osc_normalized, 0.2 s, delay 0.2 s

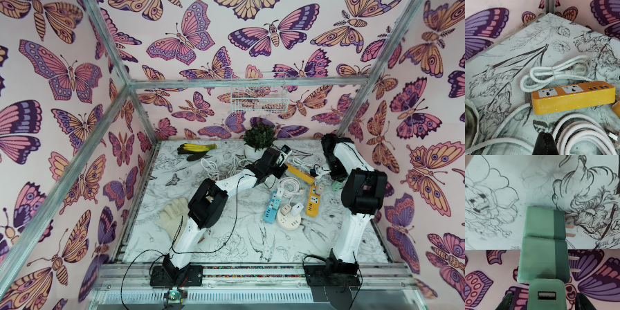R 399 -436 107, -6 -52 -85, 100 -8 -2, 49. L 446 -165 142, 55 -67 -49, -77 -63 0, 0. Camera -122 71 898, 64 1 -77, 0 -100 -1

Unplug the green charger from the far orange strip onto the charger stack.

[0.010, 0.033, 0.143, 0.006, -0.006, 0.057, -0.07, 0.000, 0.000, 0.000, 0.000, 0.000, 0.000, 1.00]
